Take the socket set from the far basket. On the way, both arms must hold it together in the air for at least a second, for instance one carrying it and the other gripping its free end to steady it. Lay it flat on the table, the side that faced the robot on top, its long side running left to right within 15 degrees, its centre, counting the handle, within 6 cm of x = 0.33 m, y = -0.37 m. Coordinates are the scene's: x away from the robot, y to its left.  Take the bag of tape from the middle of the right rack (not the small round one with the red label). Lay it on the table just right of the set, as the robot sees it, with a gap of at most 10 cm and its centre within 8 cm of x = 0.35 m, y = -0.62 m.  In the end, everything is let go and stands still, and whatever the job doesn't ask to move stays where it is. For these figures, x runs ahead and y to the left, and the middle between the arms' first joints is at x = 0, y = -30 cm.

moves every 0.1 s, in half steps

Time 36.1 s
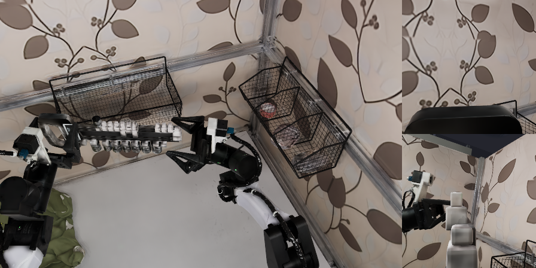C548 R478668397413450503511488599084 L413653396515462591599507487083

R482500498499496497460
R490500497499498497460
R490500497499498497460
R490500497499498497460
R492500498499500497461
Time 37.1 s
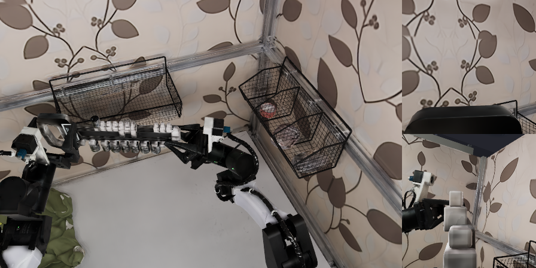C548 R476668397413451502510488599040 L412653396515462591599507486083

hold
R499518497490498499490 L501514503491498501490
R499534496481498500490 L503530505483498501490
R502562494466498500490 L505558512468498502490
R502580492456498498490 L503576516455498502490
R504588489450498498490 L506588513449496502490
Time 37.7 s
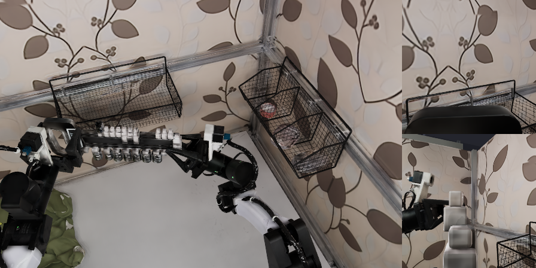C548 R477677396413452512511505599040 L413661399516477596599504484083

R506588487450496498490 L508590509449496502490
R509588486450496498490 L510592503449494502490
R509592486449494500490 L510596503446492504490
R511594487448494500490 L510602501446492504490
R512596489448494500490 L512606502446492504490
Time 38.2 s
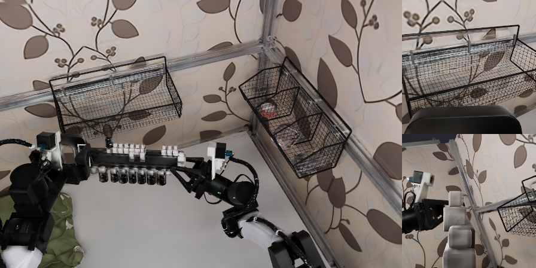C548 R479692393413458526509538592040 L415678400515510598599500485083

R516600490448492498490 L513616504445492501490
R517604493446492497490 L513622504443492500490
R520604492444492497490 L515626501443490500490
R522602490445490495490 L516624495443490500490
R524598491447488495490 L519622487444488499490
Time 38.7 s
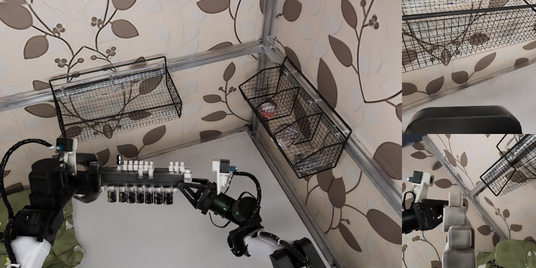C548 R482708391412467535507564577040 L418696400512539591599495488083

R524598491447486493490 L516624482444486499490
R522600490446484493490 L514628475442484498490
R523600488444482492490 L516630471442482498490
R523600488444480492490 L516630465442482496490
R525600487444480490490 L517630459442480496490
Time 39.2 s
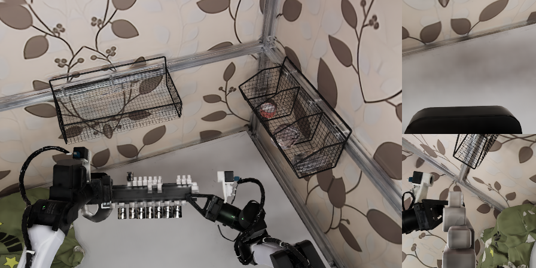C548 R486723390409481537504584554040 L422715398508565576600491498083

R523600487444478490490 L515632454441480495490
R523602488442476490490 L514634450439478495490
R521606488442476490490 L514636446439478495490
R521608486443476488490 L515638442439478493490
R520608483447476489490 L514636437443478494490
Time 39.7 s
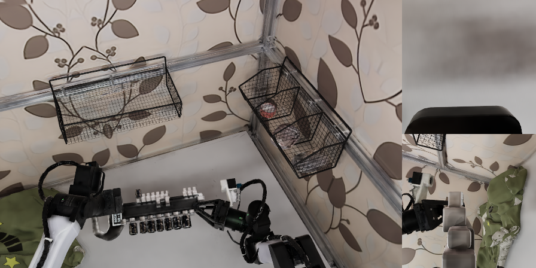C548 R491739390405498530505597524040 L426737393505585553598486513083

R521608482451478488490 L515634435446480493490
R517610480455478490490 L513634433449480494490
R518612478459478489490 L512636432452482493490
R514610477467482491490 L510630436458484495490
R512604477475486492490 L508620444466488495490
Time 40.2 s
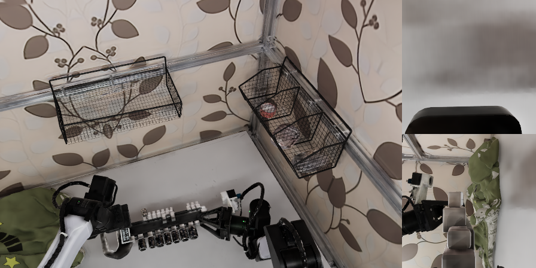C548 R494754389402508520509600503040 L429755386505594535596486525083

R509588478487490496490 L504600455477494499490
R509572478494494498490 L503584465484498499490
R509548480 L501558471487500500490
R509530484 L500538475489500501490
R509518486 L500526475489500501490
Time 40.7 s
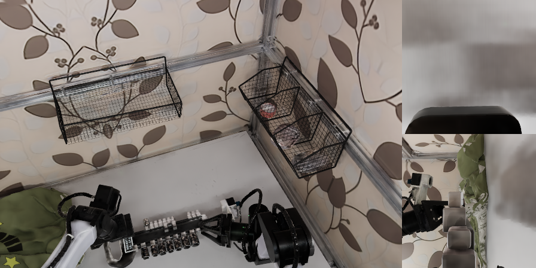C548 R495765389402510517510599497040 L429766384505595530595486528083

R507518485 L498524474489500501490
R507518484 L499526472487500502490
R506518483 L497526470487500502490
R505516485 L497524472487500502490
R503510490 L495518475489498501490
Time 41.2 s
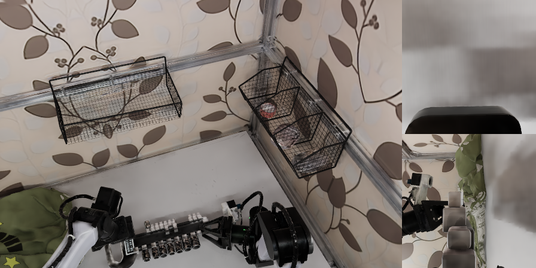C548 R495767387402511517510599496040 L430768382505596528595486528083

R502502494 L494510481491500501490
L494506485493500502490
L494504485493500502490
L496504486493502502490
L496504486493502502490
L496504486495502503490
L495504488
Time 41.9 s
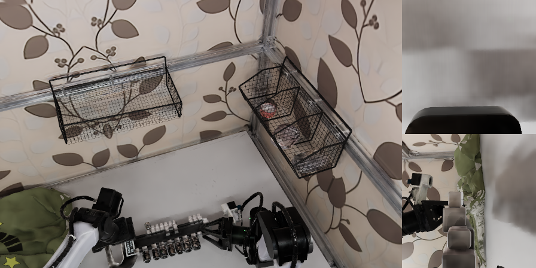C548 R496767387402511517510599495040 L430768382505596527595486529083

L495504488
R500496500 L497502491
R500496500 L497502491
R499496502 L497502491
R499496502 L496502492
R499496502 L496502492
R499496502 L496500492
R499496502 L496500492
R497496501 L496500492
R497496501 L496500494
R497496501 L496500494
R499496502 L496500494
R499496502 L496500494
R499496502 L496500494
R499496502 L496500494
R499496502 L496500494
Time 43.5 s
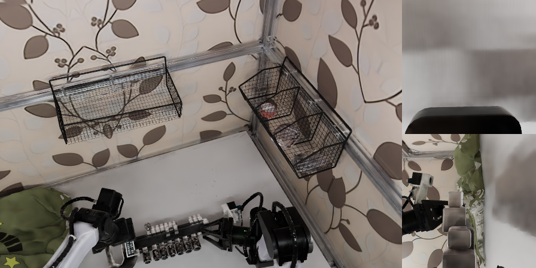C548 R496768386402511516511599495040 L431769381506596527595486529083

R499496502 L496500494
R499496502 L496500494
R499496502 L497502497
L497502497
L497502497
R499498502500502500525 L497502497
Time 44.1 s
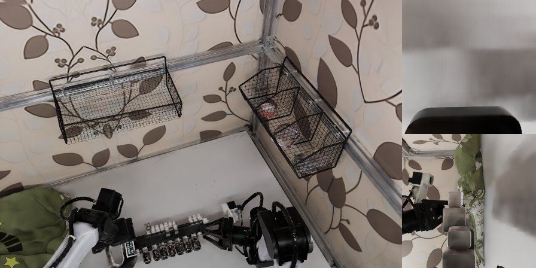C548 R496767386402511516510599497041 L430768381506596527595486529083

R499498502500502500525 L497502497
R499498502498502499522 L497504497
R504498508489504501500 L510504501498498493490
R506498508487506502500 L513508500497496491490
R506498508487506502500 L513510500497496491490
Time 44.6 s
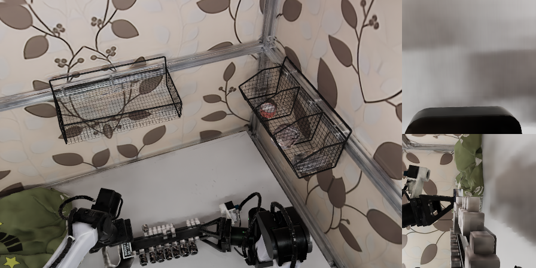C548 R494768385402511514511599501064 L428768380501596527596491526083

R506496508489506501500 L514508502497496491490
R506496508491504501500 L513508504499496491490
R519496506496510501500 L513506506499496491490
R532494504497514501500 L510506508501496492490
R552494500500520500500 L510518509502496492490
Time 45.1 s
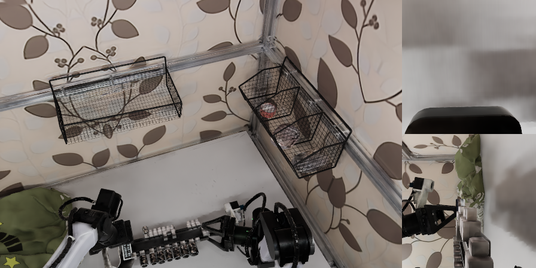C548 R499767387403511521511599497064 L429768379503597524596491527083

R564492496500522500500 L509532511504498495490
R563482495504522493506 L507552511504498495490
R554474495511520485506 L508566513506498496490
R537460495518518470507 L512564523510498495490
R528460497517520459500 L515556532515498492490
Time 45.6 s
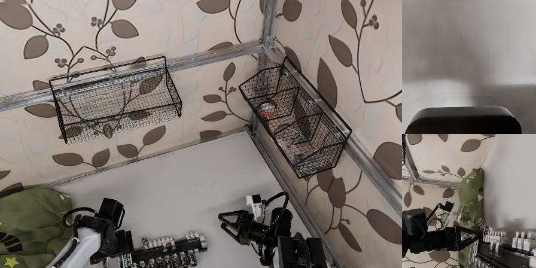C548 R511755389409512541519597513072 L428780375501598518596494528083

R522460503516524451506 L517542537518498491490
R523464512516526444505 L517534537518498491490
R525474514513530441507 L514536530513498494490
R523478514513530439505 L510538522510496495490
R523474512516530438506 L507538517507496498490
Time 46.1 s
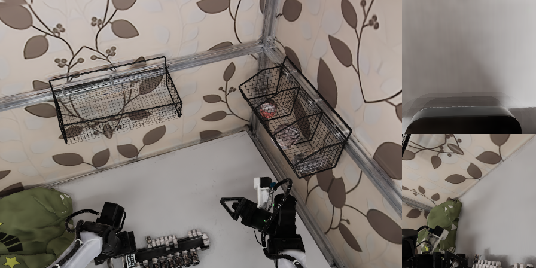C548 R515736393426524562552580530082 L430784378505597524596488527083

R527464515520530437500 L505536512504496499490
R530454518525530437506 L501532509
R531448521527532435505 L500528506
R534440524527530435507 L499524504501496503514
R536432524527530435505 L497524503501496503511
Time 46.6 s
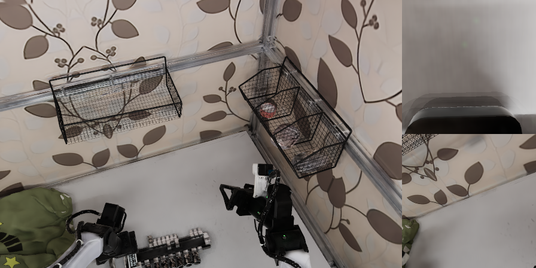C548 R518722397447530579579552534091 L430786379507597525595486526083

R543416531520528437500 L497524503501496503510
R546406534509526440500 L497524501
R548398539496524442500 L498510499
R547398536487522443500 L496498492
R551418536479520449500 L492478485498498506500
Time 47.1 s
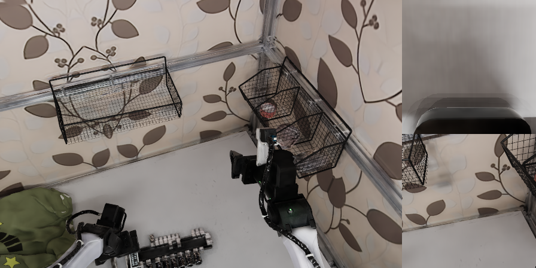C548 R528690406474530592596515522093 L431786380507596527595485527093

R555442537471518453500 L488458479498498506500
R570486544465518465500 L478428470505496512500
R584516551462518475500 L471400459508496520500
R590538552459516484500 L457372452519496527500
R585538555461510490500 L445360450526496531500
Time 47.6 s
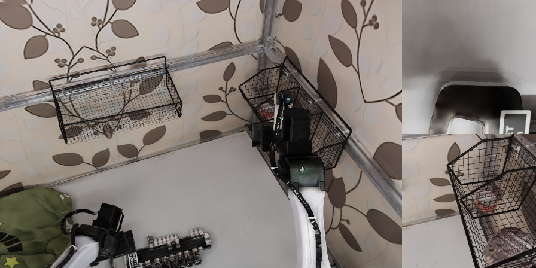C548 R546678418496543590600499504093 L427775375500595531595491529093

R566534549466504495500 L425374440529494533500
R548534539469500498500 L410392435530492531500
R515534518475496500500 L396410431531492527500
R494534504480492502500 L389412439536492524500
R483534494484490503500 L395420453536492520500
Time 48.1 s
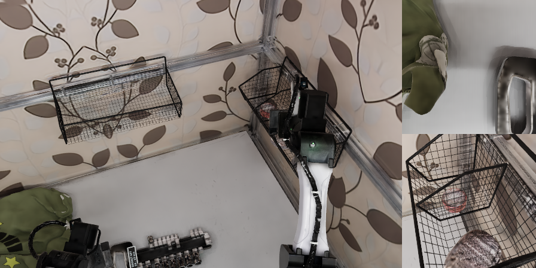C548 R556679425503551586600497498093 L414760361488589543595498532093

R482526496489492503500 L412424467534496517500
R481520500491492503500 L447442489527500513500
R483520501491492503500 L470462501517502512500
R487518502493494502500 L487474508511502510500
R490514505495496503500 L489478509510502508500
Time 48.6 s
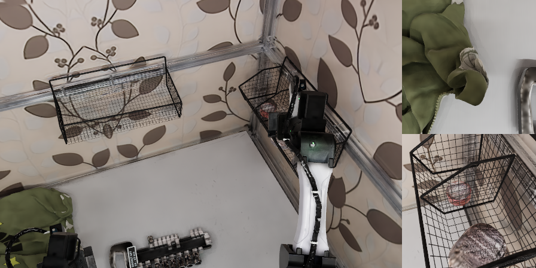C548 R555681424500554584600498501093 L404753356483583553594498534093

R492510506 L489478507508500507500
R494510504 L489480507508500507500
R497506503 L490480505509500505500
L492482504507500504500
L496486501
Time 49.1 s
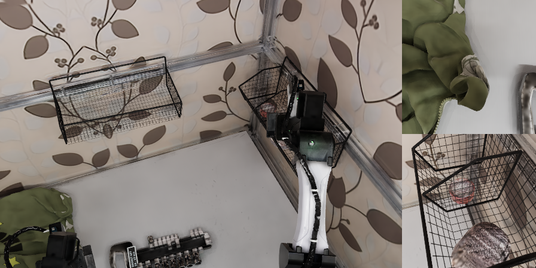C548 R554682424499556583600499502093 L403751357481581556594500533093

L496494501
hold
hold
hold
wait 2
R510512509498490499479
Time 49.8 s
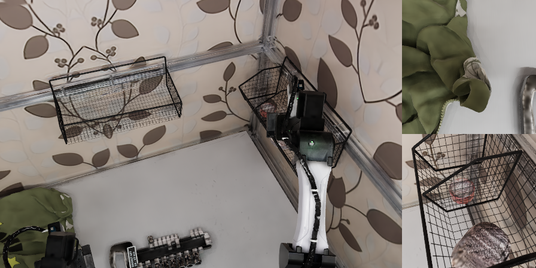C548 R554682424498556583600499503089 L403750357480580556594500533093

R519524519494480498479
R527546532490470499460
R533562542488464498465
R515566537489466501479
R500558527494472500500
